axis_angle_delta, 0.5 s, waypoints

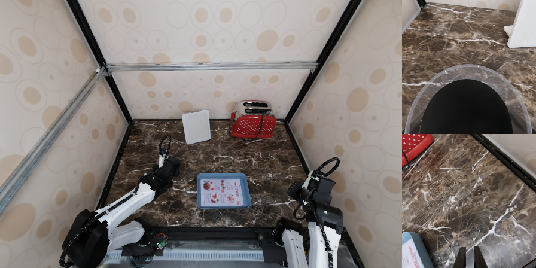R 158 -363 174, 60 -21 -77, -56 -80 -22, 9. L 301 228 134, 78 19 -59, 21 -98 -2, 78. Camera -125 48 884, 64 1 -76, 0 -100 0

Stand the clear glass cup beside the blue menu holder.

right position: 0.0 0.0 0.0; gripper: 0.8
left position: -2.8 -18.6 2.8; rotation: -0.04 -0.06 -1.00 31.5; gripper: 3.6
